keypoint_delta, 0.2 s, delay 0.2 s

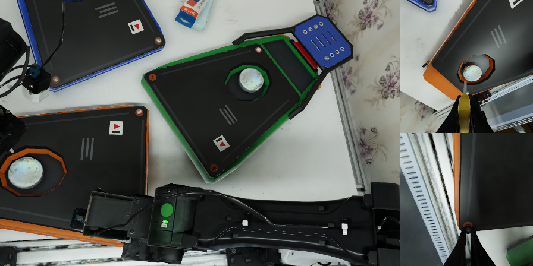R 9 658 58, -17 99 2, 10 0 100, 10. L -219 577 190, 0 100 -1, 82 -1 -57, 12. Camera 735, 18 92 36, 98 -19 0

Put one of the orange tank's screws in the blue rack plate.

R503459508512502503512502491 L500500500491500507509500493
